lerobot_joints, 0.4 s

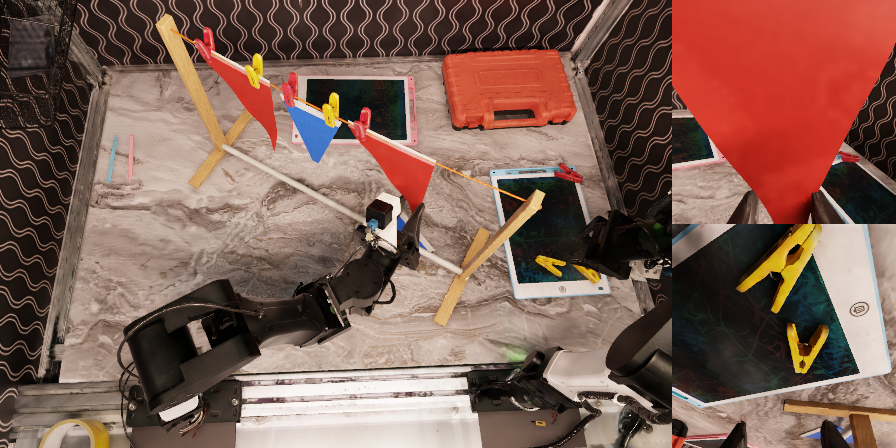R joints -39 87 60 -64 -22 77, 232 -415 91, 22 29 -93, -89 46 -6, 42. L joints -66 108 46 63 -32 -16, 286 -101 188, 84 -54 2, -53 -80 28, 32. Camera -7 29 866, 37 -1 -93, -4 -100 -1
{"right_j1.pos": -39.2, "right_j2.pos": 87.0, "right_j3.pos": 60.2, "right_j4.pos": -63.6, "right_j5.pos": -22.0, "right_j6.pos": 77.1, "right_grip.pos": 46, "left_j1.pos": -65.6, "left_j2.pos": 107.7, "left_j3.pos": 46.3, "left_j4.pos": 62.8, "left_j5.pos": -32.3, "left_j6.pos": -15.7, "left_grip.pos": 35}

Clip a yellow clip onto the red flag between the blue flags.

{"right_j1.pos": -40.0, "right_j2.pos": 88.4, "right_j3.pos": 57.5, "right_j4.pos": -62.3, "right_j5.pos": -20.6, "right_j6.pos": 78.3, "right_grip.pos": 46, "left_j1.pos": -65.6, "left_j2.pos": 107.7, "left_j3.pos": 46.3, "left_j4.pos": 62.8, "left_j5.pos": -32.3, "left_j6.pos": -15.7, "left_grip.pos": 28}
